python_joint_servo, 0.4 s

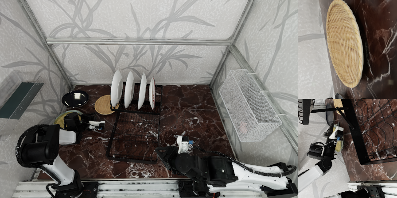R joints 84 34 43 -43 29 108, 104 -95 254, 56 67 -49, -32 -37 -87, 28. L joints 9 99 29 41 25 102, 404 291 70, 84 -30 -45, -43 13 -89, 26. Camera -114 -41 887, 63 -2 -78, -1 -100 1
right.servo_j([1.469, 0.599, 0.751, -0.742, 0.511, 1.892])
right.gripper.move(0.028)
left.servo_j([0.152, 1.732, 0.505, 0.707, 0.432, 1.777])
left.gripper.move(0.026)

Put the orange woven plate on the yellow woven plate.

right.gripper.move(0.029)
left.servo_j([0.130, 1.794, 0.567, 0.703, 0.422, 1.805])
left.gripper.move(0.027)
